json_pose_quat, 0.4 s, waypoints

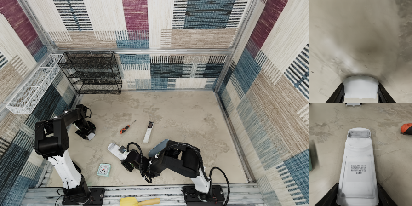R 195 117 15, 47 68 -56, 82 -58 -1, 54. L 342 365 14, -3 -1 -100, 85 -53 -2, 49. Camera -114 -61 890, 64 0 -77, -2 -100 -1
{"right": {"position": [0.195, 0.117, 0.015], "rotation": [0.219, -0.784, -0.405, -0.416], "gripper": 0.054}, "left": {"position": [0.342, 0.365, 0.014], "rotation": [0.004, -0.876, -0.483, 0.013], "gripper": 0.049}}

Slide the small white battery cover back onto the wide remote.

{"right": {"gripper": 0.036}, "left": {"position": [0.323, 0.326, 0.052], "rotation": [0.000, -0.875, -0.484, 0.007], "gripper": 0.044}}
